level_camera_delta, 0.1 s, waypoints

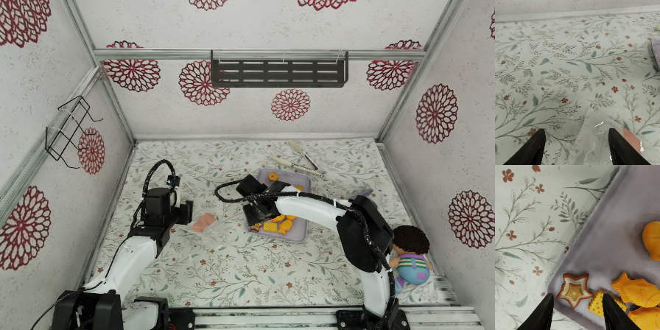R 35 818 463, -12 93 33, 94 0 34, 49. L -216 753 473, 11 60 80, 99 0 -13, 62. Camera 877, 0 76 65, 100 0 0

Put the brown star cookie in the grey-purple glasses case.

R500500500500501500499 L499497500500498499499
